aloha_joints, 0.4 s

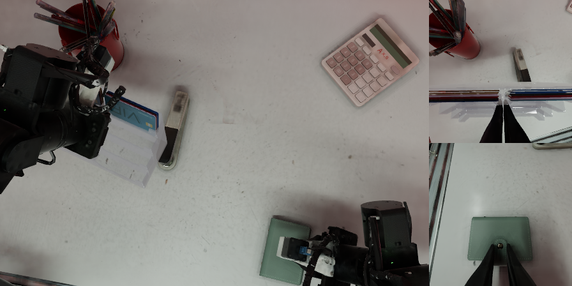R joints 18 77 25 -23 -36 -64, 175 -142 31, 3 64 -77, 100 -6 -2, 21. L joints -15 80 67 -51 1 0, 319 217 174, 40 -13 -91, -25 -97 3, 2. Camera 158 -5 817, 23 6 -97, 18 -98 -1
[-0.260, 1.394, 1.166, -0.894, 0.020, -0.002, 0.02, 0.312, 1.339, 0.443, -0.399, -0.631, -1.113, 0.23]

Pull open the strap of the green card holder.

[-0.170, 1.418, 1.026, -0.762, -0.063, -0.095, 0.00, 0.312, 1.339, 0.443, -0.399, -0.631, -1.113, 0.00]
